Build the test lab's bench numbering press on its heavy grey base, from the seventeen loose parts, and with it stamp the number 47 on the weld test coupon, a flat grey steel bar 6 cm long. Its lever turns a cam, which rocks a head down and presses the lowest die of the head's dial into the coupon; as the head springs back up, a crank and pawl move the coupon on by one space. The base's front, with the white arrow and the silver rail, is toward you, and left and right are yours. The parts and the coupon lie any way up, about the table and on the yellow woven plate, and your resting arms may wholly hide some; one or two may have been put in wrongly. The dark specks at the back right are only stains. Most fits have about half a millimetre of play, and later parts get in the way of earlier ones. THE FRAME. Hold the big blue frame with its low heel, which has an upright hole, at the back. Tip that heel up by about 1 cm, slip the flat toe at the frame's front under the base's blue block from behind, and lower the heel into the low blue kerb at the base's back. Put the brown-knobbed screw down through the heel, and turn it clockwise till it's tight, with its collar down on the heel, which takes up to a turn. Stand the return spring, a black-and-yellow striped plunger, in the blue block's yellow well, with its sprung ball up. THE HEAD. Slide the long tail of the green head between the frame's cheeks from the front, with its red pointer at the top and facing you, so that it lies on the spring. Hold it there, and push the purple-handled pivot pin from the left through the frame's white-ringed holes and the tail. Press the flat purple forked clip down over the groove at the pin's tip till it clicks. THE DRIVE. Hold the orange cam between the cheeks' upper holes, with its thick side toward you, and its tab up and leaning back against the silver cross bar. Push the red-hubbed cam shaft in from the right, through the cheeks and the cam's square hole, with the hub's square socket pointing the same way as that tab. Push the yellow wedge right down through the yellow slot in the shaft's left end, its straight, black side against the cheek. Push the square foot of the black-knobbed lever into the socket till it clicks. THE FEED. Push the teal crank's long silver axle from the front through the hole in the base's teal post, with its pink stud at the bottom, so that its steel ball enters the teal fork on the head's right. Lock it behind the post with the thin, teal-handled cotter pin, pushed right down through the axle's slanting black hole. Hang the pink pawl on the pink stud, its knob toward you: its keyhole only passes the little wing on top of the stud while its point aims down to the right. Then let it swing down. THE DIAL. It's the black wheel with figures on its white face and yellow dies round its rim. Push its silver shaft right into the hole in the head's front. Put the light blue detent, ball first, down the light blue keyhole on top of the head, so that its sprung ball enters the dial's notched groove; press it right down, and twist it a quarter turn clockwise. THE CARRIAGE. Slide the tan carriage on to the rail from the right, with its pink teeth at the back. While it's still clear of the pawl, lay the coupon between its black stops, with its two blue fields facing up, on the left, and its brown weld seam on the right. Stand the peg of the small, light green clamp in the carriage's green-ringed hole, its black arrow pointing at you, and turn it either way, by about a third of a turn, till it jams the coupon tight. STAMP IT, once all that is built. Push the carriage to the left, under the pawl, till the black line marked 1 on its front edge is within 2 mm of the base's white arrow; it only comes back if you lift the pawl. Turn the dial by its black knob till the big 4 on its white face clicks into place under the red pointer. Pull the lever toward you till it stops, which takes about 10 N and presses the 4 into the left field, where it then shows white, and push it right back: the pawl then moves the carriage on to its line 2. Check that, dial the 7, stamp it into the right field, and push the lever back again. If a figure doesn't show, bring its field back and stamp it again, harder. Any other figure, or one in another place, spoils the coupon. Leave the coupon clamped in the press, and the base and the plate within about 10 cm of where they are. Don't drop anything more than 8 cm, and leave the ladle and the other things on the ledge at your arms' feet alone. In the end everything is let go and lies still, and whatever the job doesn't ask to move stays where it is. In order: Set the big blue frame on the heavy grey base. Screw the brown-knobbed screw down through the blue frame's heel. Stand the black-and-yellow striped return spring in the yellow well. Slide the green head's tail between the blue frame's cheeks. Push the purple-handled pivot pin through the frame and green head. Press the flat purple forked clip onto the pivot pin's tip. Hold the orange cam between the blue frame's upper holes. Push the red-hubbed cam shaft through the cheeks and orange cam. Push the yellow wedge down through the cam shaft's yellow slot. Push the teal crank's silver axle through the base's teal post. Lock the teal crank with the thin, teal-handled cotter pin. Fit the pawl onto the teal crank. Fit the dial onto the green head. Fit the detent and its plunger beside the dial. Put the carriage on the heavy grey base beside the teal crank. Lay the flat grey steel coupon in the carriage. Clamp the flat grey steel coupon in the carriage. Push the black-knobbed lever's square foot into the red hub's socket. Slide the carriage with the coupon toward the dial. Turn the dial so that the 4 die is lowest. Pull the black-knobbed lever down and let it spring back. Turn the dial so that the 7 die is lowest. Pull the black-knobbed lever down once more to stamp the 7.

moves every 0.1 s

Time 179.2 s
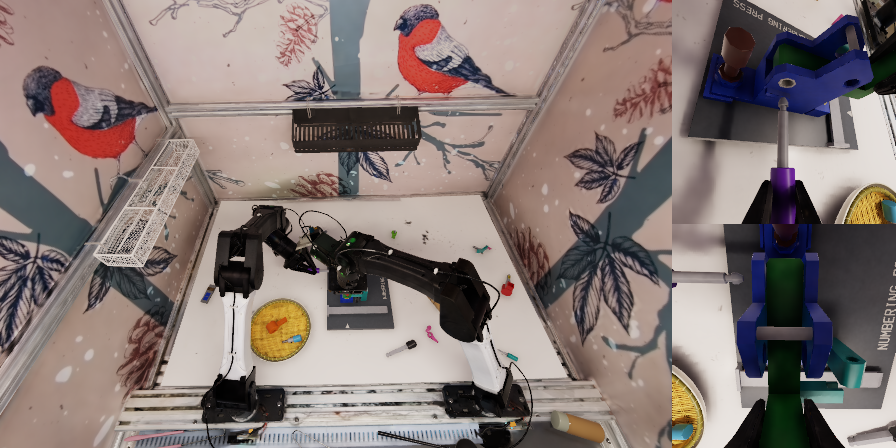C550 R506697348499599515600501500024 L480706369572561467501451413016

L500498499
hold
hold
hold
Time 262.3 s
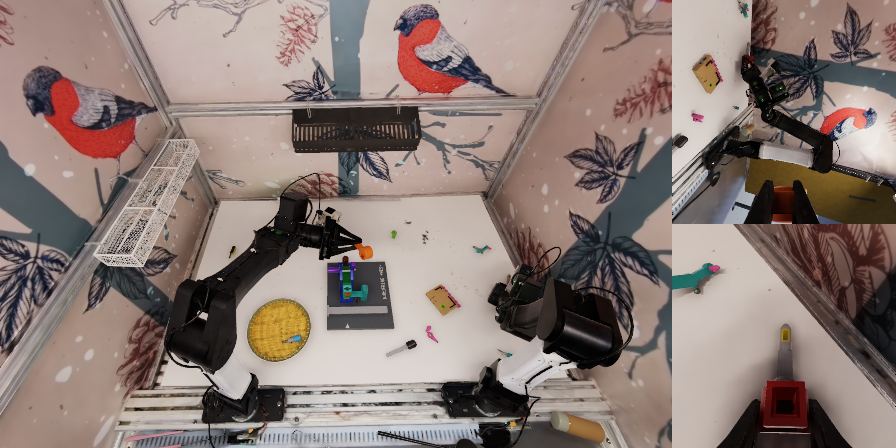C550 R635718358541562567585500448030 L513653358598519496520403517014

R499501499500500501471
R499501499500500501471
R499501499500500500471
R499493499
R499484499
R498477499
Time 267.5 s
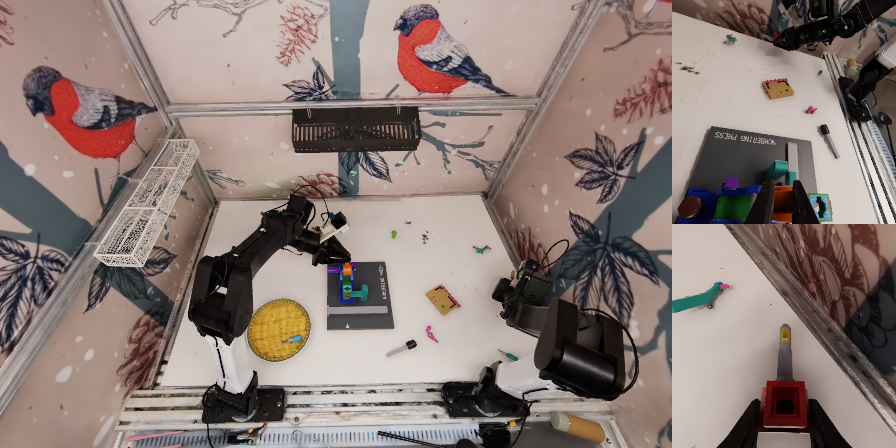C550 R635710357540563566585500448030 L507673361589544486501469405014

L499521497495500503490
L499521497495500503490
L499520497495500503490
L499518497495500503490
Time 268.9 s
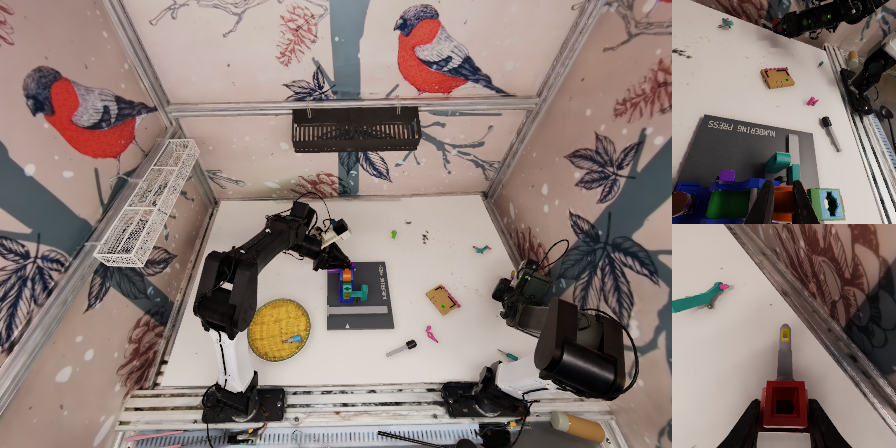C550 R635710357540563566585500448030 L507680360587546484501465406014

hold
hold
hold
hold
hold
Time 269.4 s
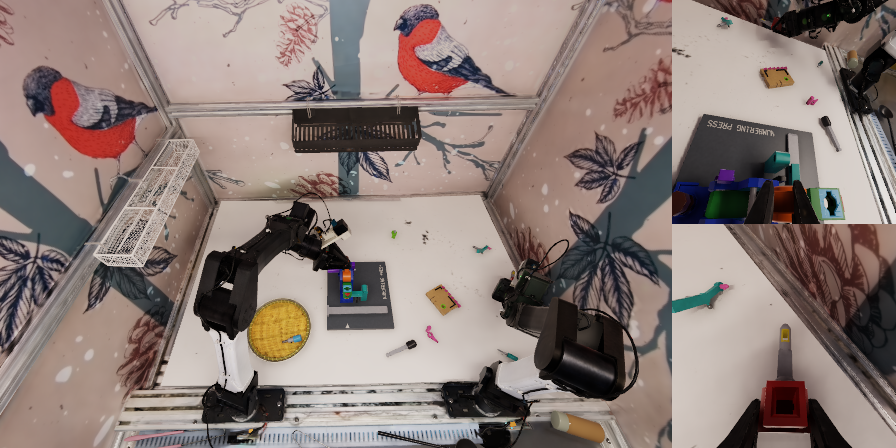C550 R635710357540563566585500448030 L507680360587546483500465406014

L500498500
L500498501
L500497501
L500497501
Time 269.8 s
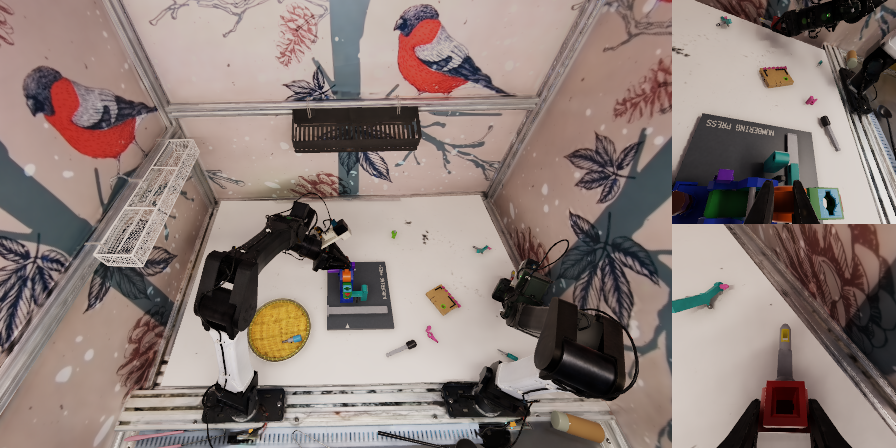C550 R635710357540563566585500448030 L507680360587546483500465406014

hold
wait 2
L500501501500500499507
L500503501
L501506502500499500500
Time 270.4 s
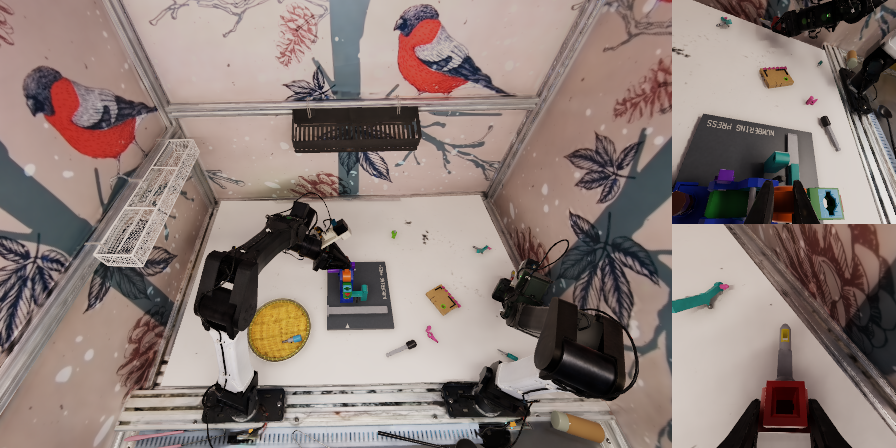C550 R635710357540563566585500448030 L507680360587546483500465406014

L501509502501499501500
L501511503
L500514502
L500515500
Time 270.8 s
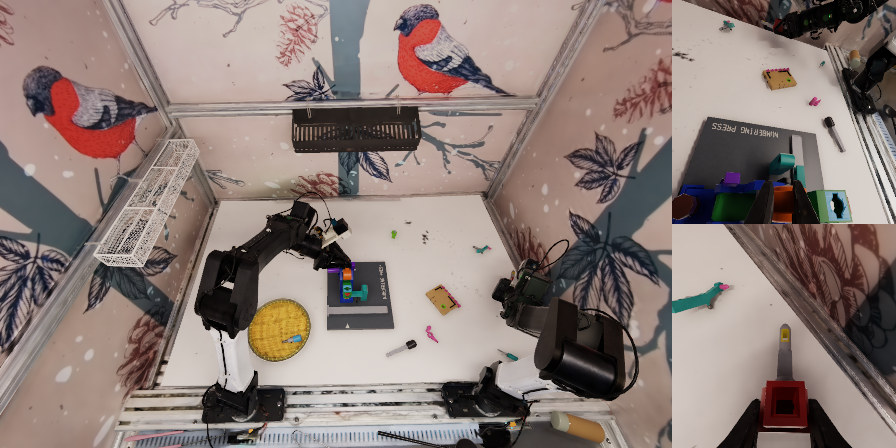C550 R635710357540563566585500448030 L507681361588546484500467406014

L499516499
L499517500498499502500
L499516500
L499519500
L500500500500500500500
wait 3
L499500498499500500504
L498499495497500501500
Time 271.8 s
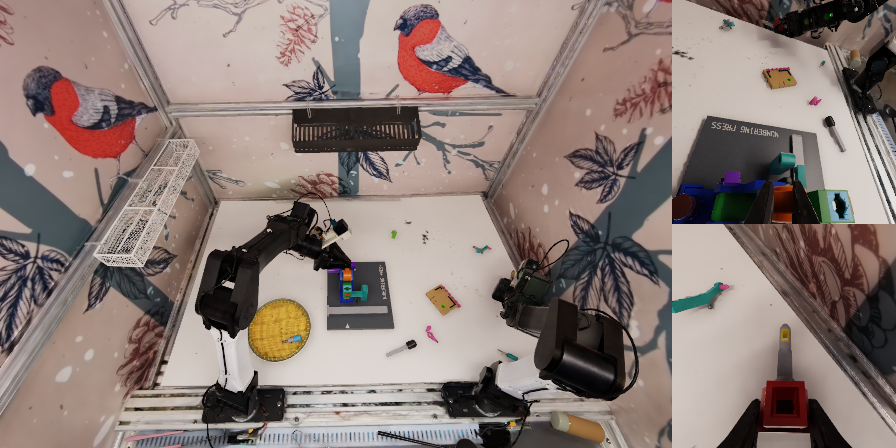C550 R635710357540563567585500448030 L507681361588546484500466406014

L498501496
L499502497
L499503499
L499504500
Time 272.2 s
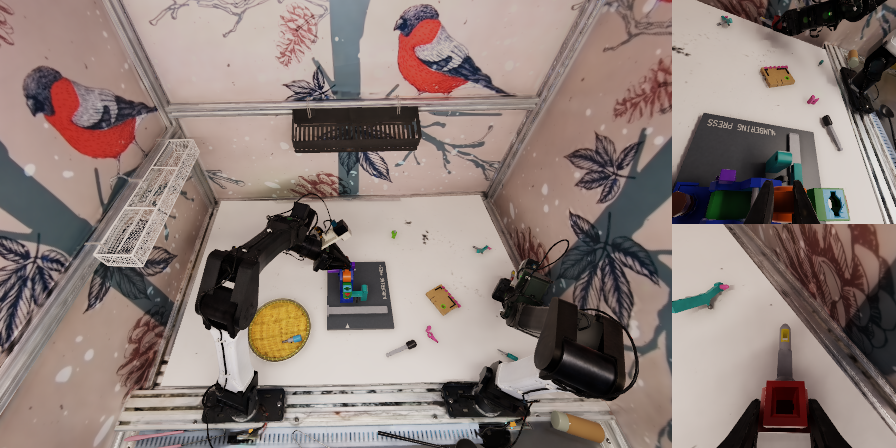C550 R635710357540563567585500448030 L507682360587546483500465406014

L499506500
L499507500
L499506500
L500505500
L500505500
L499505500
L499504500
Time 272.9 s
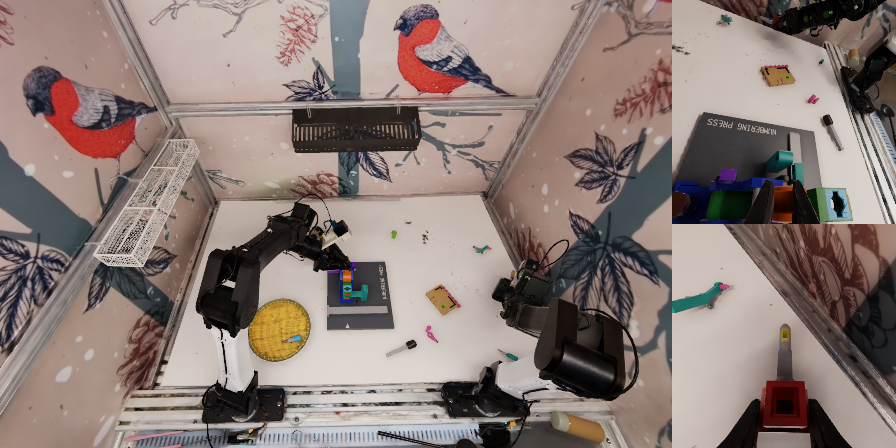C550 R635710357540563566585500448030 L507682360587546483500465406014

L499504500
L500504499
L500504499
L500503499
hold
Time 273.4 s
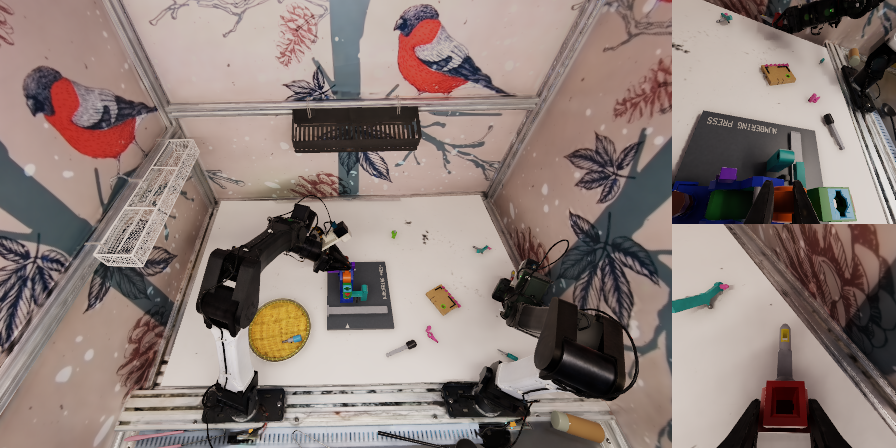C550 R635710357540563566585500448030 L507683360587546483500465406014

hold
hold
L500502500500499501507
L500505501
L500506501501499502500
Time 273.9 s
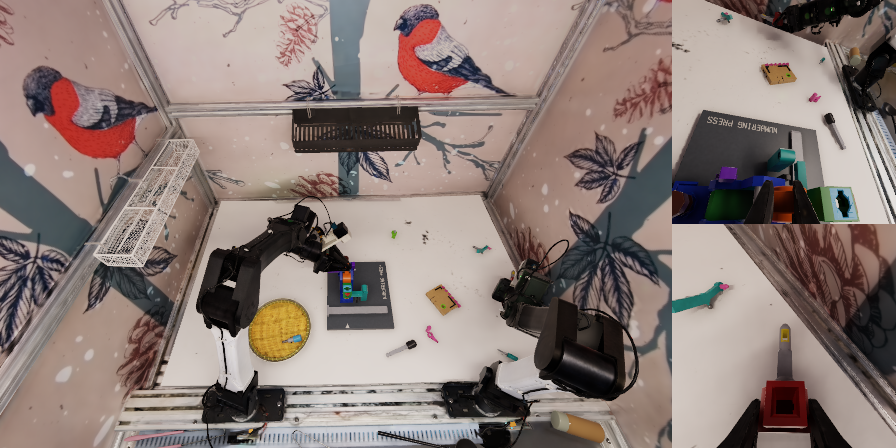C550 R635710357540563566585500448030 L507684360587546483500465406014

L499507503
L499508504
L499508504
L500510504
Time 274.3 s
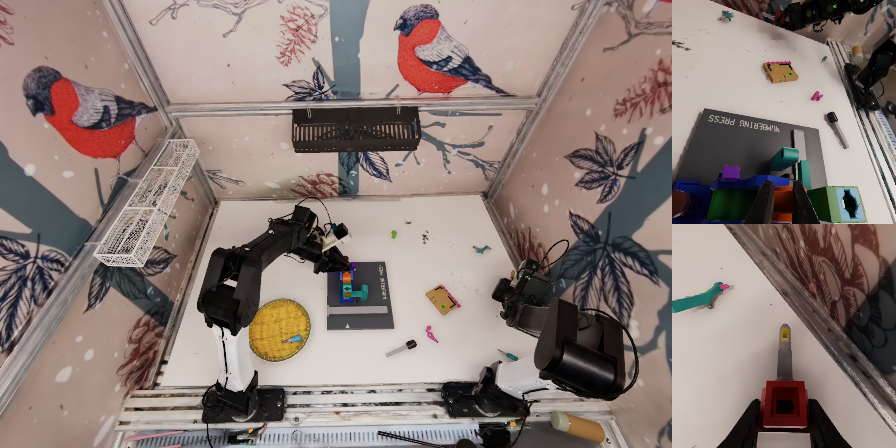C550 R635710357540563566585500448030 L507686361587546483500465406014

L501510504
L501509503
L500507503
L500504502
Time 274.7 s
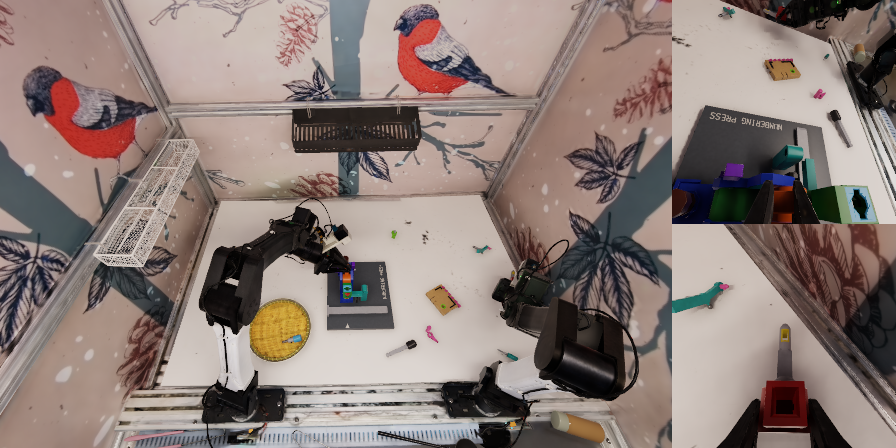C550 R635710357540563566585500448030 L507688361587547483501465406014

L500503502
L500503502
L500503502
L500502502
hold
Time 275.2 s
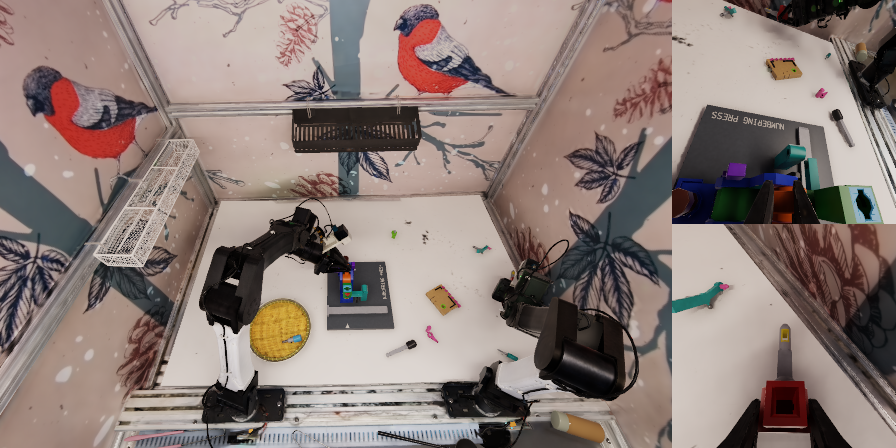C550 R635710357540563566585500448030 L507688362587547484501466406014

hold
hold
R494502505500491502490
R488504510500483503490
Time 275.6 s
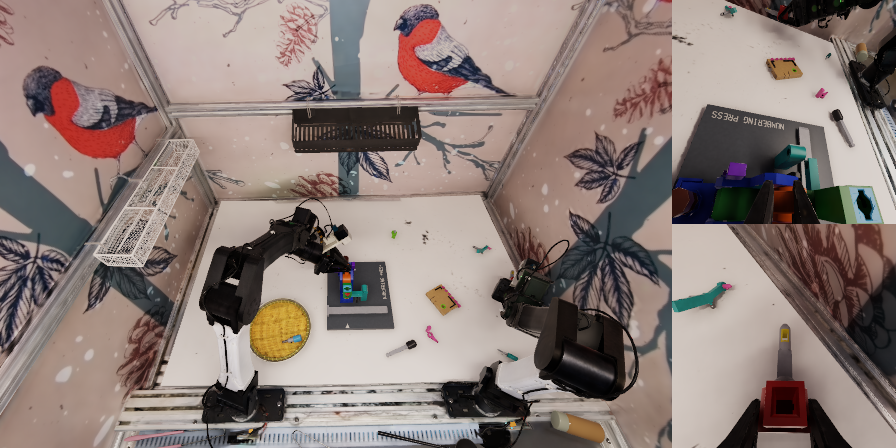C550 R635710358539563567586501449030 L507688362587547484501466406014

R481505514499477505490
R475505518499473505490
R470503521499470505490
R467502520498469506490
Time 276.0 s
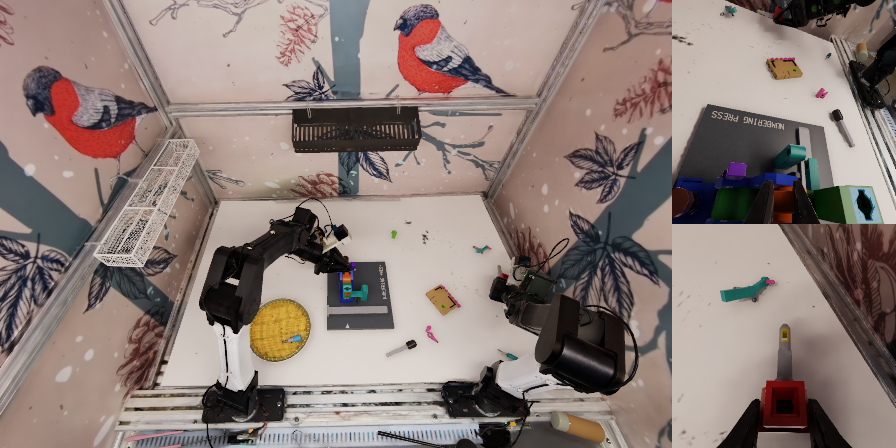C550 R629711362521563574595505468030 L507688362587547484501465406014

R463501518497469506490
R459501516497469507490
R455501513496469508490
R451502512496468508490
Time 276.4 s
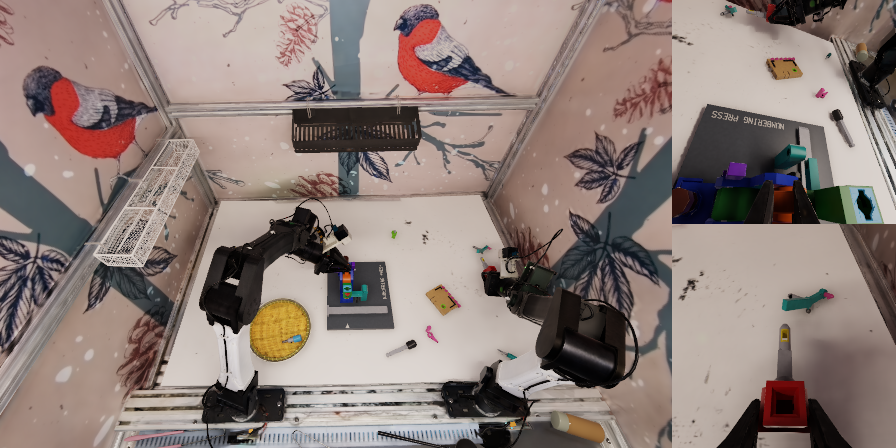C550 R619709369495563577599510498030 L507688362587547484501465406014

R448501510495468508490
R447500508495468509490
R445498505495469509490
R445498502495469509490
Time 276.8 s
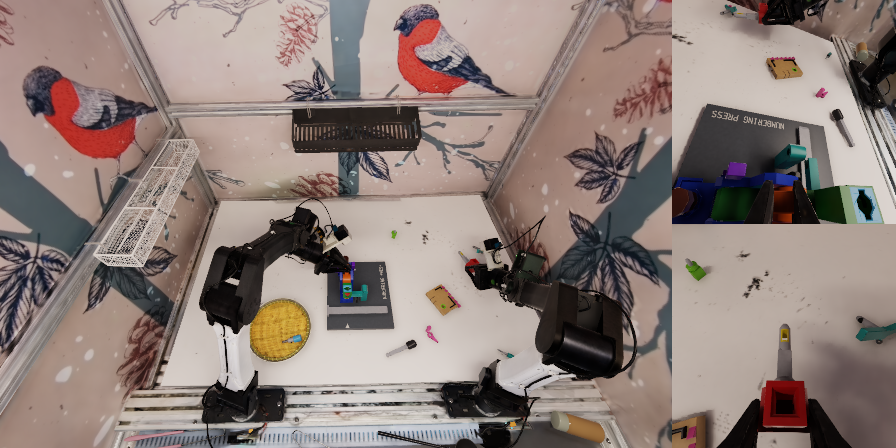C550 R605706374471563572595514526030 L507688362587547484501466406014

R458501498495477508490
R459501496494478508490
R455500495494477508490
R462499496495480508490
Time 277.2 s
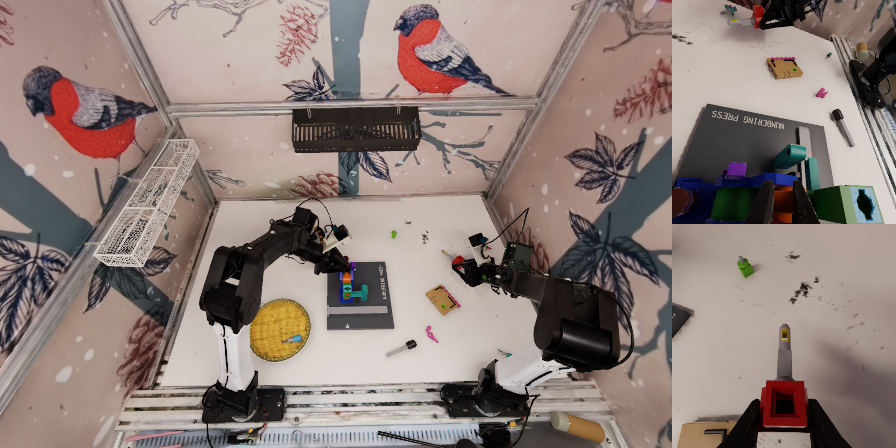C550 R595705375457563565589517542030 L507688362587547484501466406014

R458498495495478508490
R456498493494477509490
R462499493494480508490
R457497491494478508490
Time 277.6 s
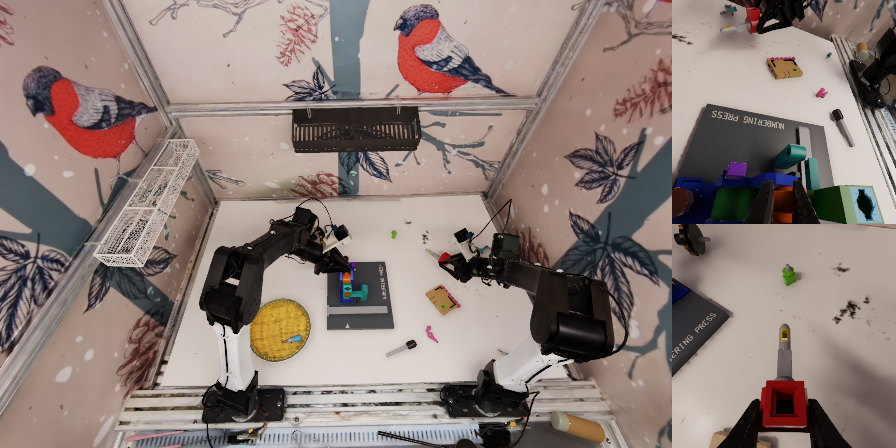C550 R584703377443561555578520559030 L507688362587547484501466406014

R455496488494477509490
R462497489494480508490
R459497486493479509490
R457497483493477509490
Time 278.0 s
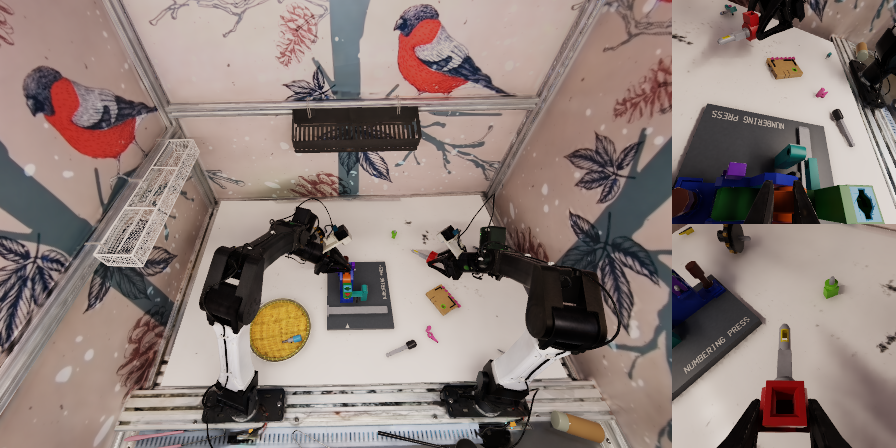C550 R572700376431559542564523574030 L507688362587547484501465406014

R463498484493481508490
R458497481493479509490
R457497478492477509490
R464497481492481508490
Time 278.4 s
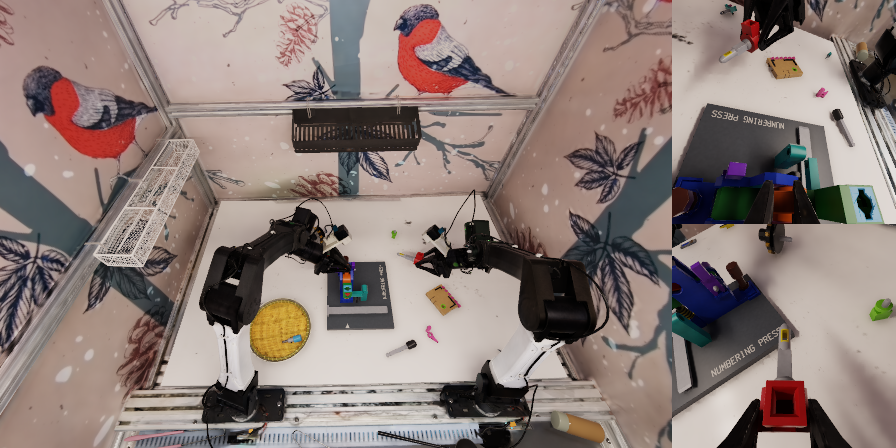C550 R561699375423557527548524585030 L507688362586548484501465406014

R462497478492479509490
R460497473491478509490
R467498477491481508490
R463498472491479509490
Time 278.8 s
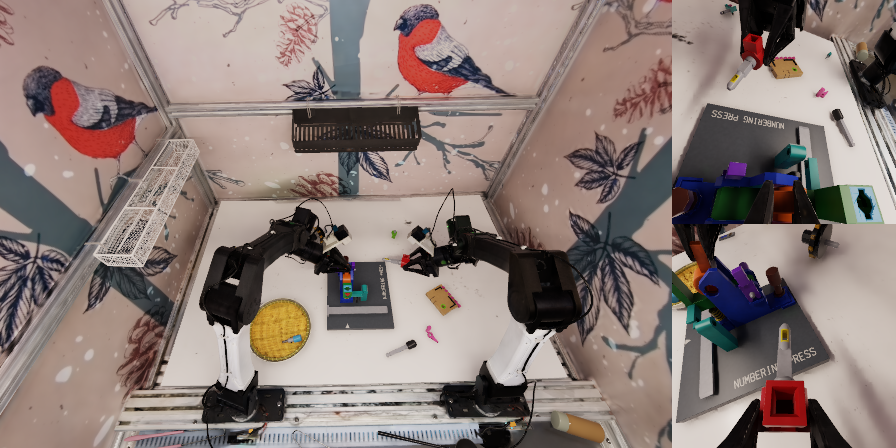C550 R550698372417555511530526592030 L507688362586548484501465406014

R464497469490479509490
R471498473490483508490
R472498471490484508490
R476498472490485507490
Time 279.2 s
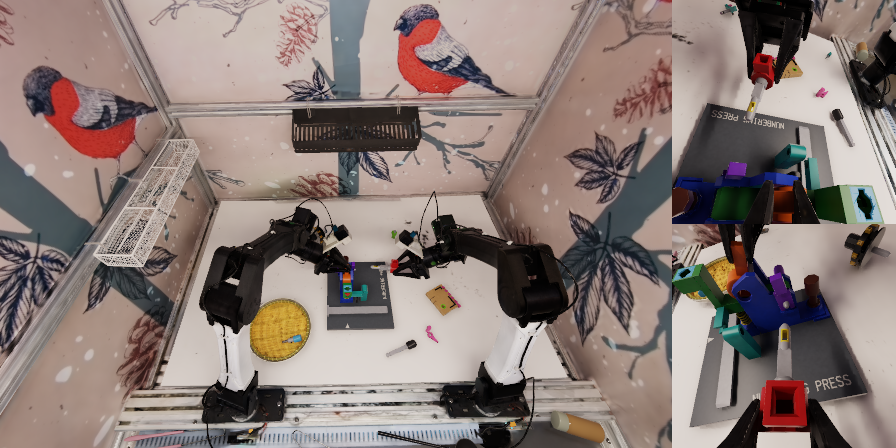C550 R541698367415553497513526596030 L507688362586548484501465406014

R481498476490488507490
R482498477490489506490
R484498477489491506490
R486497480490492506490
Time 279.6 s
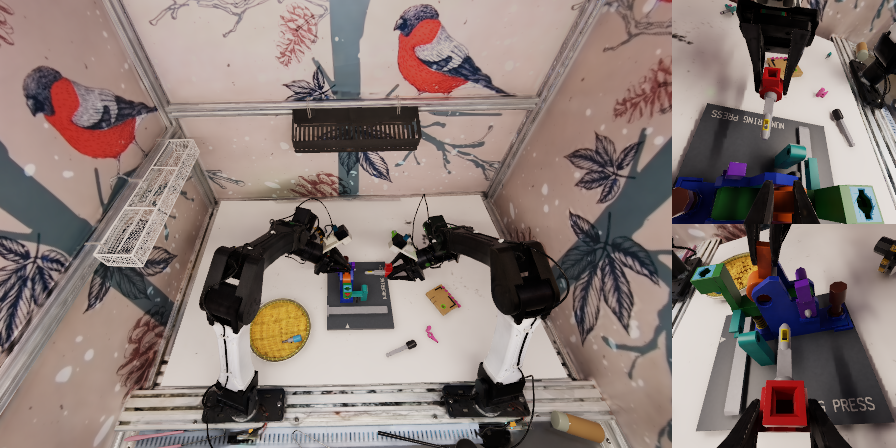C550 R536698364415552489503526596030 L507688362586548484501465406014

R486497483490494506490
R487497486489497505490
R488497488489498504490
R487497489489499504490
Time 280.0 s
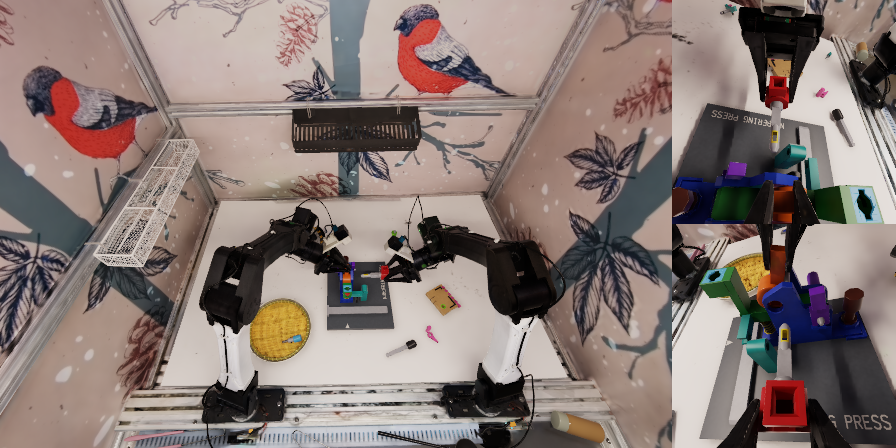C550 R533698362415551486500527596030 L507688362586548484501465406014

R487498490489499504490
R487498491490499504490
R491498490489500504490
R494498490489500504490
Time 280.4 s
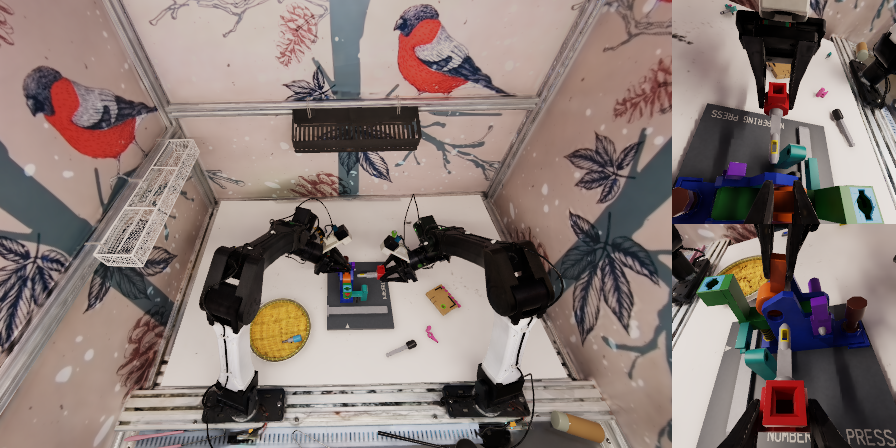C550 R530698362415551486499526597030 L507688362586548484501465406014

R496499490489500504490
R497499489489499503490
R497499488489499503490
R497499488488499503490
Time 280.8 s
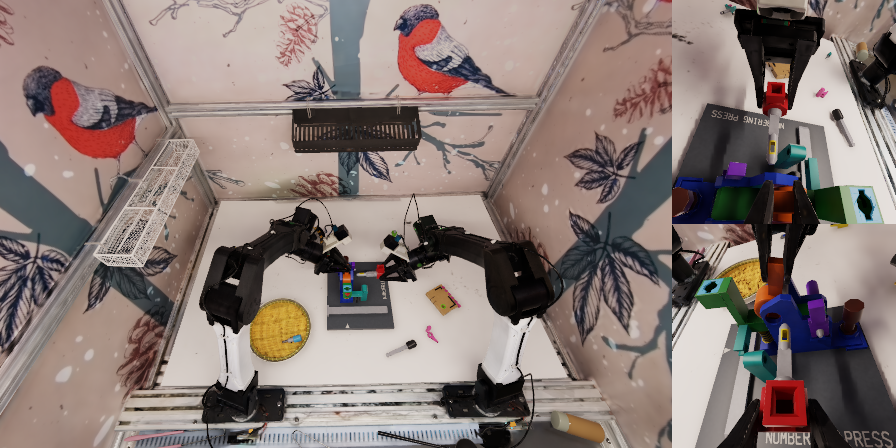C550 R530698363414549486499527596030 L507688362586548484501465406014

R497500489489499503490
R498500491491499502490
R499498494495500501490
R500497497
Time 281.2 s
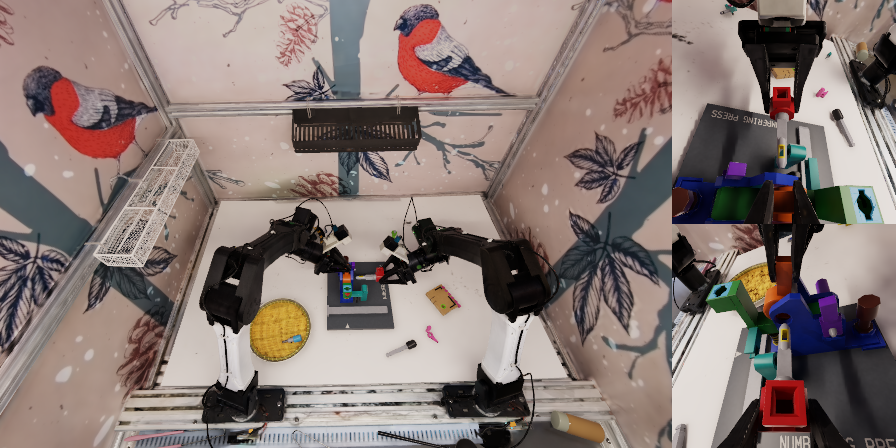C550 R529698360413546481498534594030 L507688362586548484501465406014

R500498499
hold
hold
hold
R498500499
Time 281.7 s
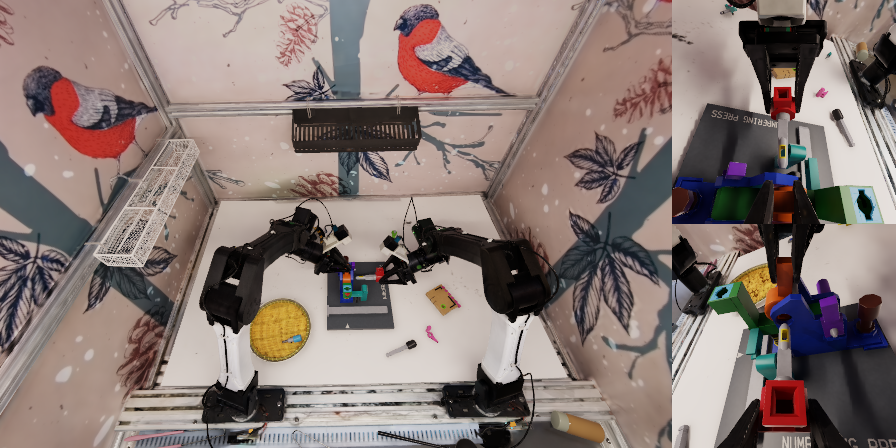C550 R529698360413546481498535593030 L507688362586548484501465406014

R495501498501501500490
R495501499
R497501499
hold
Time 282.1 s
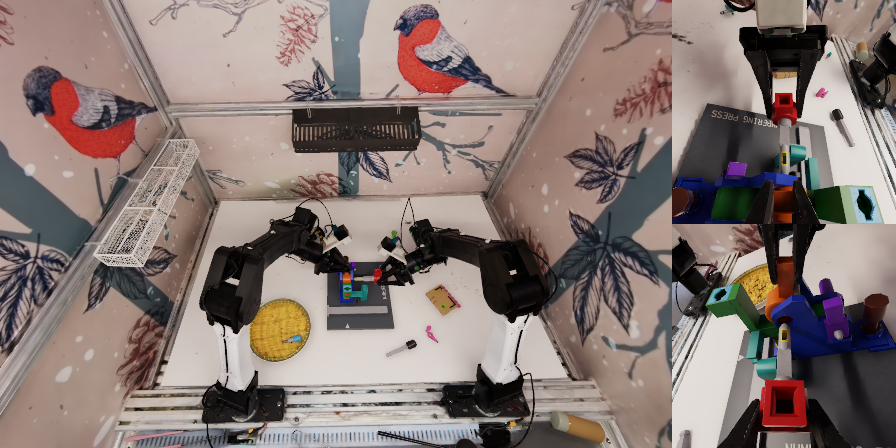C550 R528699359413546480498537593030 L507688362586548484501465406014

hold
hold
R501499499
R501499499
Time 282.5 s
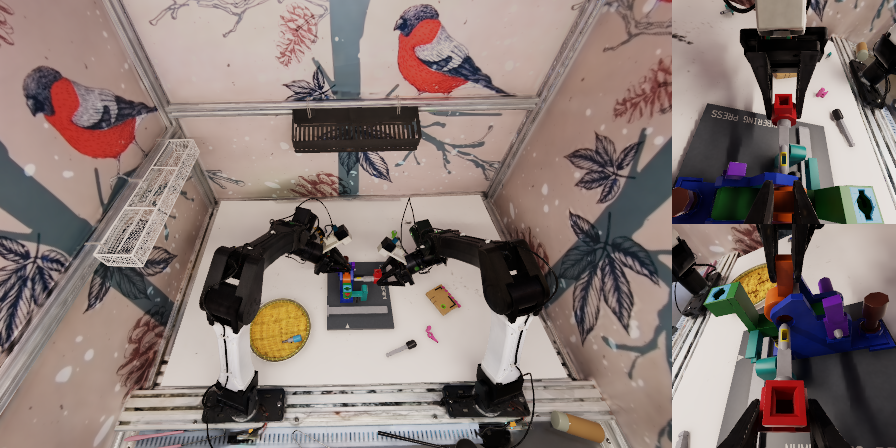C550 R528699359413546481499537593030 L507688362586548484501465406014

R501498500
R501498501
hold
hold
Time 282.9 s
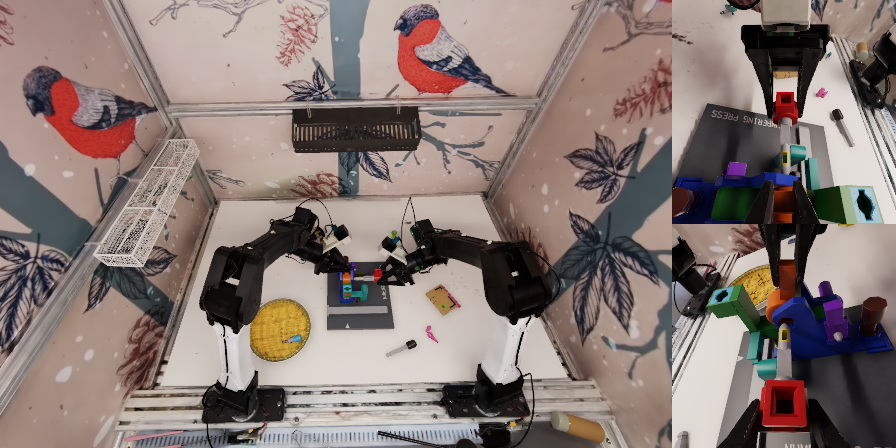C550 R528698359413546482499535594030 L507688362586548484501465406014

hold
R499501500500500500507
R496500500
R494501499
R491502498499500501500
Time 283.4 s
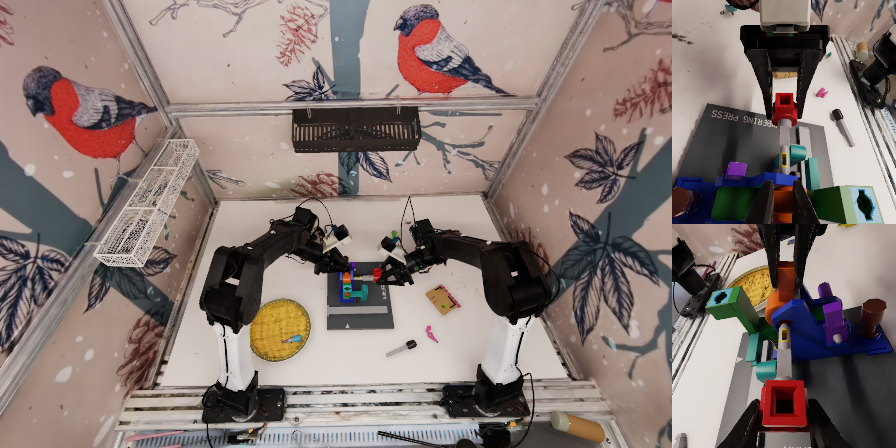C550 R527698359413546482499535594030 L507688362586548484501465406014

R492503498
R492500500
R492498502
R492498501
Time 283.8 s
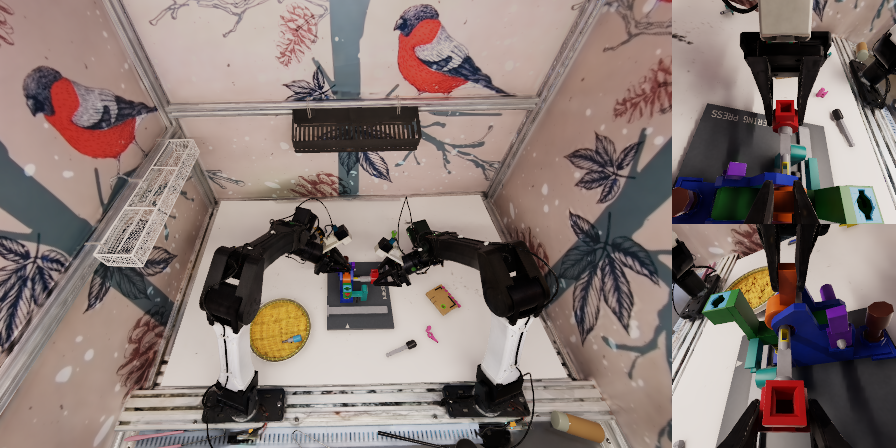C550 R525699359413545482499536593030 L507688362586548484501465406014

R491499502
R491500503
R491501502
R490501501
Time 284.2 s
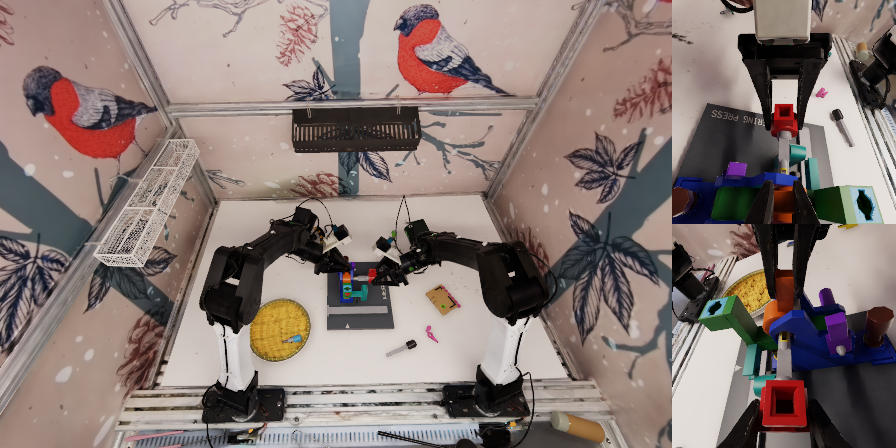C550 R523699359413545482499536593030 L507688362586548484502465406014

R489502500
R490502499
R490501499
R490500498
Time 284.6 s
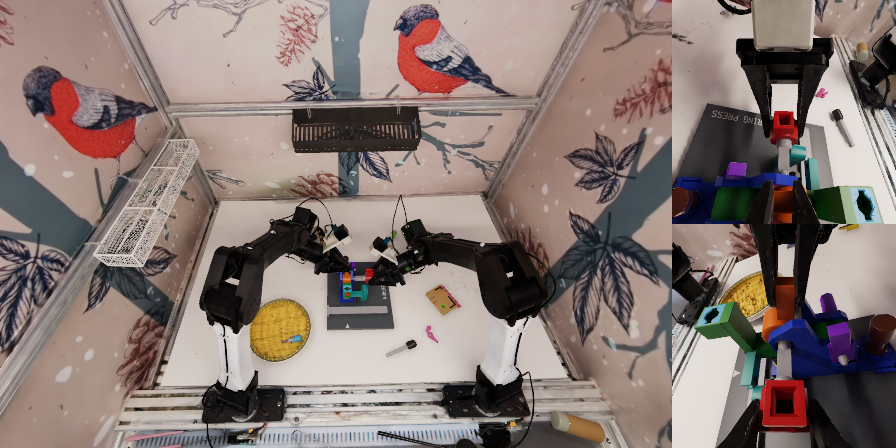C550 R521699359413545482499536593030 L507688362587547484502465406014

R491500499
R490500500
R489500501
R490500501
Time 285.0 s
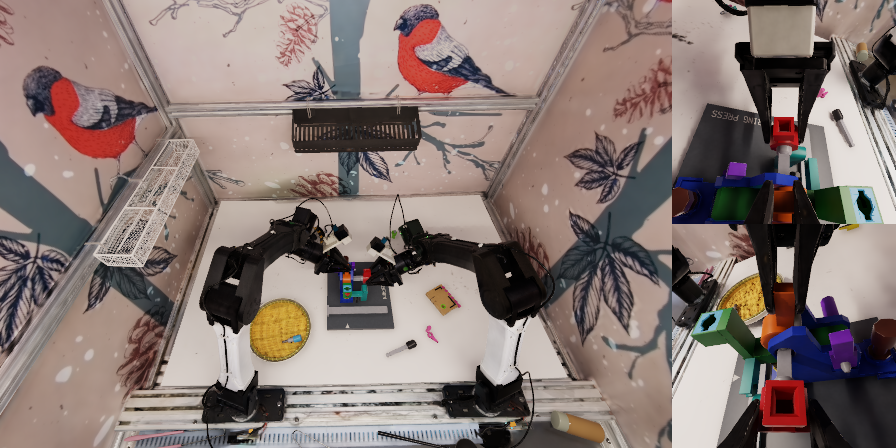C550 R519699359413545482500536593030 L507688362587547484502465406014

R489501501
R488502501
R489502501
R488502500
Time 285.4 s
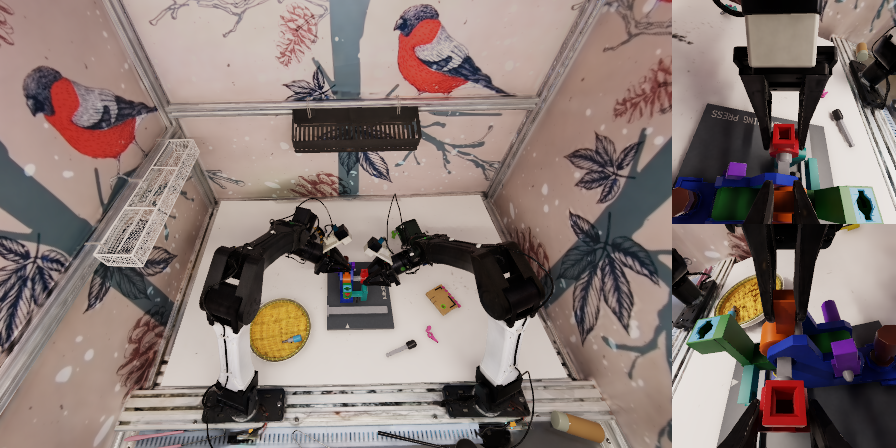C550 R517699359413546482500536593030 L507688362587547484502465406014

R487501499
R488501499
R486500499
R484499500502499502500
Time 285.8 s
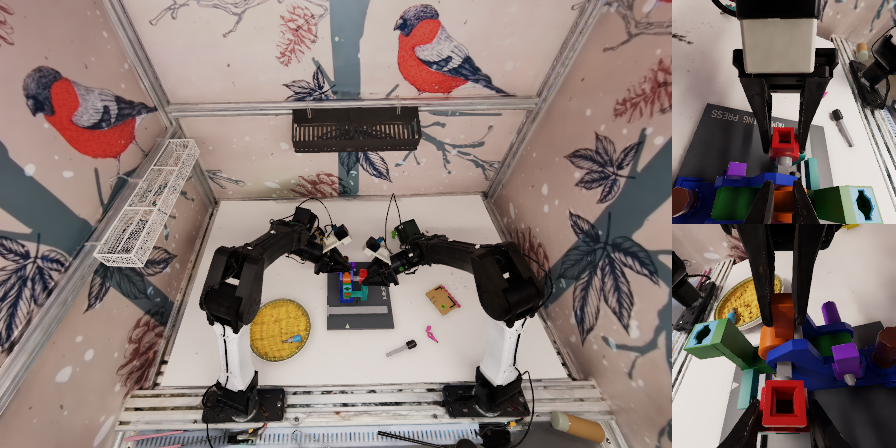C550 R516699359413546482501538593030 L507688362587547484502465406014

R484499500502499502500
R483499501503498502500
R486500502
R488501502
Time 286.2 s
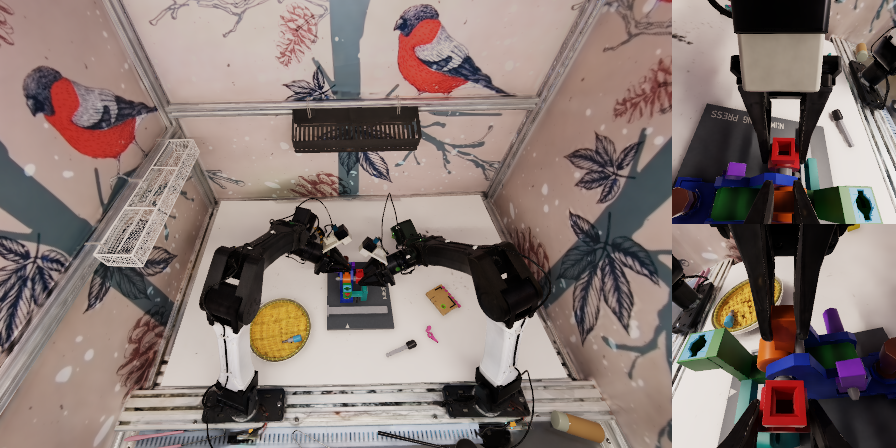C550 R514698359413546483501536593030 L507688362587547484502465406014

R488500502501498503500
R489500502501498503500
R489500502502498503500
R489500502502498503500
R489500502502498503500
R489500502502498503500
R489500502502498503500
R500500500500500500500
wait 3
L500501500500500500524
